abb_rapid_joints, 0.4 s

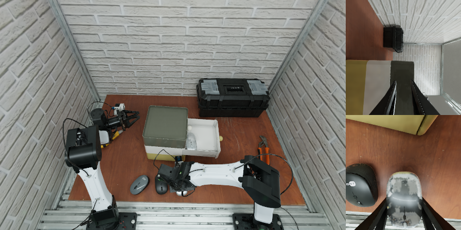R joints 72 108 70 -46 14 63, 152 17 39, 25 1 -97, 13 -99 3, 55. L joints 14 116 57 57 78 -89, 447 243 185, 42 -91 -1, 3 1 100, 30. Camera -122 59 880, 64 0 -77, 1 -100 1
T_ROB_R: MoveAbsJ [71.7,108.3,69.8,-46.0,13.8,62.7], vmax, fine, tool0;
T_ROB_R: g_MoveTo 55.4;
T_ROB_L: MoveAbsJ [13.6,116.2,57.0,57.0,78.4,-89.5], vmax, fine, tool0;
T_ROB_L: g_MoveTo 30.1;

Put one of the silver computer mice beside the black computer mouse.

T_ROB_R: MoveAbsJ [72.3,112.0,68.7,-39.8,16.8,64.0], vmax, fine, tool0;
T_ROB_R: g_MoveTo 39.8;
T_ROB_L: g_MoveTo 29.8;
